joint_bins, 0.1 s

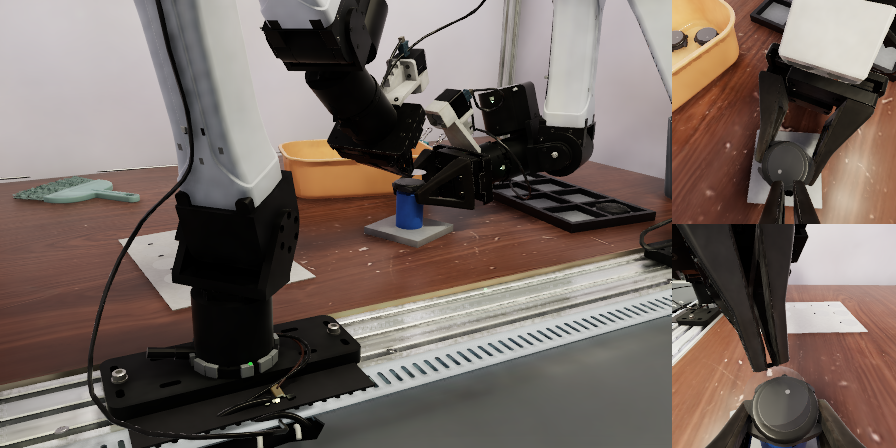R joints 31 118 27 75 -63 -13, 220 2 56, -8 98 -16, 100 7 -1, 40. L joints -47 72 34 -4 11 10, 206 28 95, 34 -66 -67, -88 -47 0, 7. Camera -429 419 266, 86 -41 -32, -43 -90 0

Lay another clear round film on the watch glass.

128 128 128 128 128 128 96 128 128 128 128 128 128 6
